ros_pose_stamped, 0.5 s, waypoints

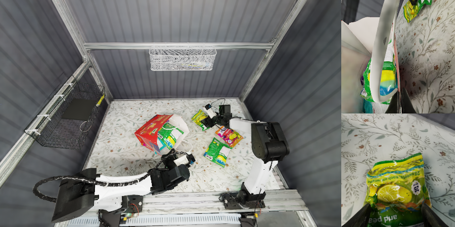R 490 -205 57, 60 42 -69, 57 -82 0, 69. L 217 44 146, 92 -16 -37, -40 -38 -84, 2. Camera -51 62 797, 63 -1 -78, -3 -100 0
right_pose: {position: {x: 0.4900, y: -0.2055, z: 0.0566}, orientation: {x: -0.875, y: -0.277, z: -0.378, w: 0.118}}
right_gripper: {position: 0.0693}
left_pose: {position: {x: 0.2172, y: 0.0443, z: 0.1463}, orientation: {x: -0.661, y: 0.496, z: -0.501, w: 0.256}}
left_gripper: {position: 0.0021}

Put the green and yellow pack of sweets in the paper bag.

right_pose: {position: {x: 0.4853, y: -0.2045, z: 0.0251}, orientation: {x: -0.876, y: -0.284, z: -0.368, w: 0.127}}
right_gripper: {position: 0.0666}
left_pose: {position: {x: 0.2172, y: 0.0442, z: 0.1464}, orientation: {x: -0.661, y: 0.495, z: -0.502, w: 0.256}}
left_gripper: {position: 0.0000}
